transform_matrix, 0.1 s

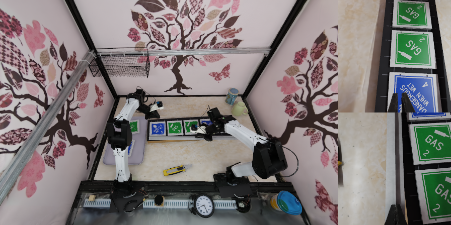R 244 -142 114, 10 60 -80, 99 -13 3, 2. L 414 96 139, -4 -67 -74, -100 2 4, 7. Camera -148 54 902, 61 -4 -79, -10 -99 -3
right matrix: 0.084 0.992 0.099 0.244 0.791 -0.126 0.598 -0.142 0.606 0.029 -0.795 0.114; gripper: 0.002
left matrix: 0.012 -0.999 -0.045 0.414 -0.738 0.021 -0.675 0.096 0.675 0.041 -0.737 0.139; gripper: 0.007

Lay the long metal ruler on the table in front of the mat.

right matrix: 0.036 0.999 0.031 0.229 0.772 -0.047 0.634 -0.135 0.635 0.001 -0.773 0.082; gripper: 0.000
left matrix: -0.034 -0.999 -0.029 0.456 -0.710 0.045 -0.703 0.088 0.704 -0.003 -0.711 0.097; gripper: 0.000
